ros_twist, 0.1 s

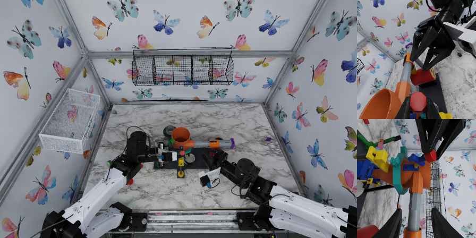R 218 -52 238, 69 72 -13, 12 6 99, 46. L 211 54 260, 16 -97 -21, -83 -2 -56, 21. Camera -114 60 881, 63 0 -77, -1 -100 0

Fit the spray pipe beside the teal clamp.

right_twist: {linear: {x: 0.000, y: 0.000, z: 0.000}, angular: {x: 0.00, y: 0.00, z: 0.00}}
right_gripper: {position: 0.046}
left_twist: {linear: {x: 0.000, y: 0.017, z: -0.023}, angular: {x: -0.07, y: -0.07, z: -0.07}}
left_gripper: {position: 0.010}
